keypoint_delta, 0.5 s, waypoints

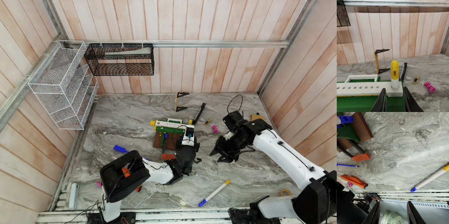R 208 729 342, -44 90 -3, 78 36 -51, 39. L 99 706 462, 16 2 99, 99 1 -16, 24. Camera 887, 0 78 63, 100 0 0

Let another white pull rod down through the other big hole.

R496593416569538489545495453 L500499499495499501503500499
